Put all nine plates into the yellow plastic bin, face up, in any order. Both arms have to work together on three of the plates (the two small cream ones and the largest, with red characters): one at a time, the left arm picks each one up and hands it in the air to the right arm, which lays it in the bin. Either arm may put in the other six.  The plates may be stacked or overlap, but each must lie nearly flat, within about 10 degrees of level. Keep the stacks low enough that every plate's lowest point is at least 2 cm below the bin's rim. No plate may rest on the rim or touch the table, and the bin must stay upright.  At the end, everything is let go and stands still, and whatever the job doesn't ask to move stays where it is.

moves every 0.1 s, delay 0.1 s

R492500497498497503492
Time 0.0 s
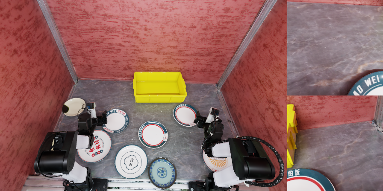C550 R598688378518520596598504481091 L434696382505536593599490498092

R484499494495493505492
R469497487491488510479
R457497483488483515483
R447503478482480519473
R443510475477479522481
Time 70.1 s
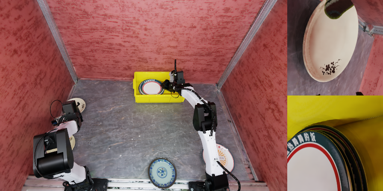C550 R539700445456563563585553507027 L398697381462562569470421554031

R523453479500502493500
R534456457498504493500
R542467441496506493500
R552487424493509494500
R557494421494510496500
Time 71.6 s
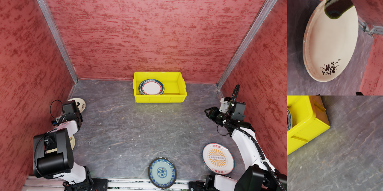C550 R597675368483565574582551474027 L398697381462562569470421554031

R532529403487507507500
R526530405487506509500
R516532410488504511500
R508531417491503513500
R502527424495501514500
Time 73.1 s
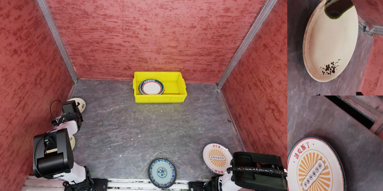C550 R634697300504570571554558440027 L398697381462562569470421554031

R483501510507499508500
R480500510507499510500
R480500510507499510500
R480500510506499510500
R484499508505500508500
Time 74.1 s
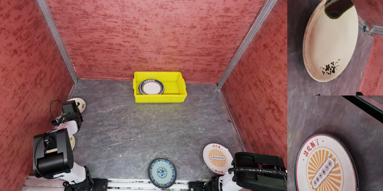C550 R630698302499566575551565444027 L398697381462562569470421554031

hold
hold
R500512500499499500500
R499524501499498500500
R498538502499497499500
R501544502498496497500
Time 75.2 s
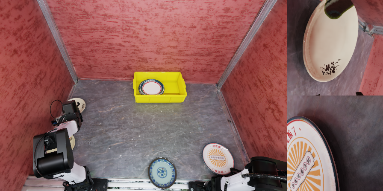C550 R625715305494564576550568447027 L398697381462562569470421554031

R500516506496500495500
R496516506494499496500
R500500500500500500500
R500500500
R503500496
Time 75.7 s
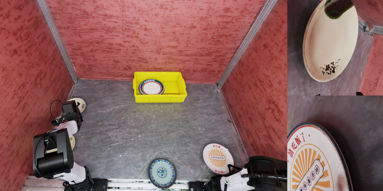C550 R623715309496559580550571451027 L398697381462562569470421554031

R502501497
R503501496
R503501496
R503501496
R503501496
R503501496
R502501497
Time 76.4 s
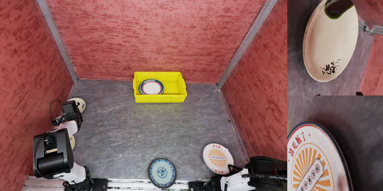C550 R623715309495560580550571450027 L398697381462562569470421554031

R501501498
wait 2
R500501501500499501500
R499501502499497501500
R497501504499497502500
R495502506499497503500
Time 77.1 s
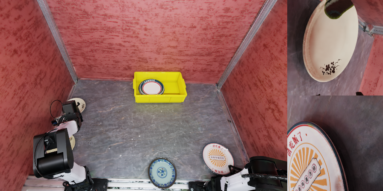C550 R624715308495561579550570449027 L398697381462562569470421554031

R492502508500497503500
R491502509
R492502507500500502491
R493503506500500501491
R496502504500500501476
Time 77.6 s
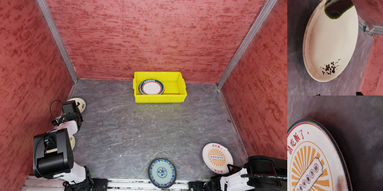C550 R622715310492562578551570450022 L398697381462562569470421554031

R498501503501500501481
R498500503501500501493
R500503500499499499494
R501504500498499498494
R501504500498499498494
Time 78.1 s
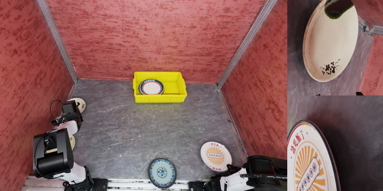C550 R621714311491560580548573451006 L398697381462562569470421554031

R501504499498499498494
R501504499498498497494
R501504499498498497494
R501504499498498497494
R500503499
R501503499
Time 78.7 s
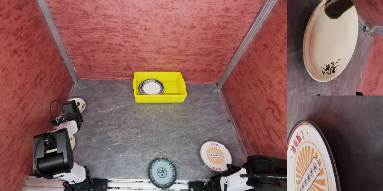C550 R621714311491559580548573451006 L398697381462562569470421554031

R501503499
R501503498
R501503498
R501503498
R501503498
R501493498
R501482498
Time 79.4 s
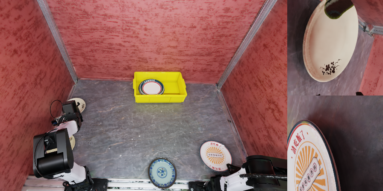C550 R621714311491559580548573451006 L398697381462562569470421554031

R501462498
R500445499
R496441505502500505494
R486443513505500511495
R470449531508498517495
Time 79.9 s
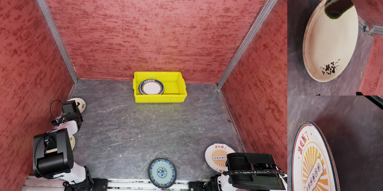C550 R626703308498569572562558447005 L398697381462562569470421554031

R462450544508497520495
R456451557509496520495
R455452563508497520495
R454456567509498521495
R457458569508500521495
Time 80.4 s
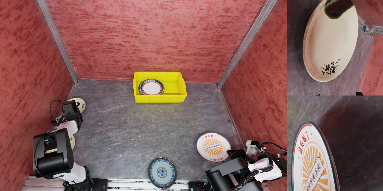C550 R613692325482571568570558459005 L398697381462562569470421554031

R458460573508501520495
R458460577507500519495
R458460581507500517495
R459459583507501516495
R458460585507501514495
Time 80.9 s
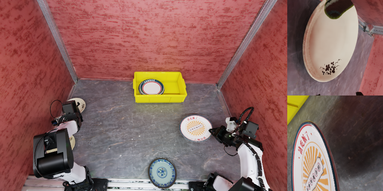C550 R594685351465568565570565469005 L398697381462562569470421554031

R456459585508500513495
R454460585509499513495
R452461584509498513495
R450463583509497512495
R449464582508496512495
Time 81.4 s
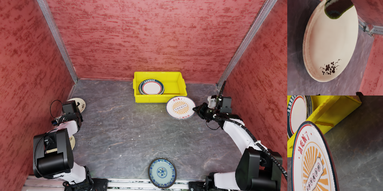C550 R575679382459564565568569475005 L398697381462562569470421554031

R448467582508495512495
R448471580507495511495
R449478579506493511495
R449483578504492510495
R452491573502490510495
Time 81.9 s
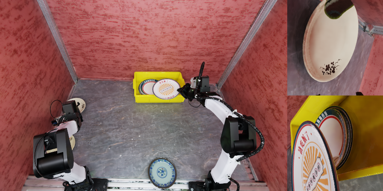C550 R556675415452557567566573485005 L398697381462562569470421554031

R456499567500488509495
R464508547497488509495
R471515531494487509495
R478522511493488508495
R482523502494490508495
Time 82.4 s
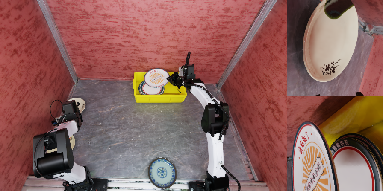C550 R544680442446554565566575492005 L398697381462562569470421554031

R485513494496492507495
R486502494498492508495
R486495495499493508495
R487492496500493508495
R487492496499493508495
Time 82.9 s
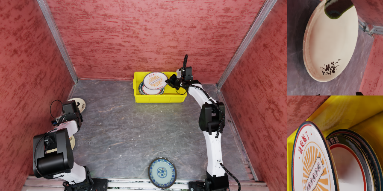C550 R543687442446557562566574490005 L398697381462562569470421554031

R487492496499493508495
R489492496499494508495
R490492498500495507495
R493492499500496505495
R495493500501497504495
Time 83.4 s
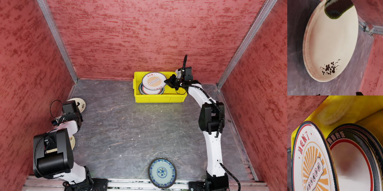C550 R541686441440554559563577492005 L398697381462562569470421554031

R498495500
hold
hold
R502501500
R501501500
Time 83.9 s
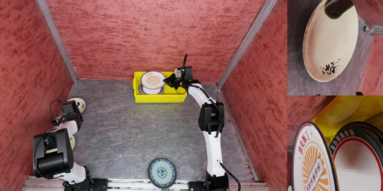C550 R539685441437552558560579495005 L398697381462562569470421554031

R501501500
R501501499
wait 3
R501502499
hold
hold
R501497501
R501497501
R501497501
R499505506501498499495
R497514511501496500495
R494526514501492500495
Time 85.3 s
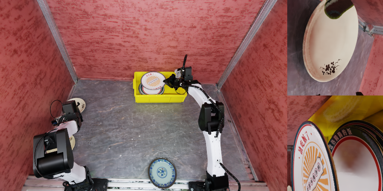C550 R539685442437552558561579495005 L398697381462562569470421554031

R492543511499489500495
R493550503497488499495
R496547497496488499495
R498533495497490500495
R499519496499491501495
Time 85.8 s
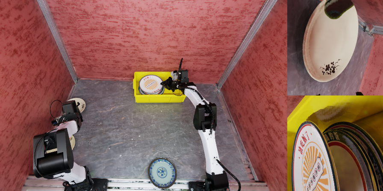C550 R536699446432552552562578502005 L398697381462562569470421554031

R499506497501494500514
R499500497501496498512
R500500496503500490518
R501499495505504482508
R505499494508507475508
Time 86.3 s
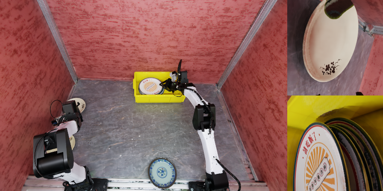C550 R536701446432552551564576508022 L398697381462562569470421554031

R508498493509509470500
R512497495508508474500
R515496497507506478500
R517490499505504486500
R517485499503503491500
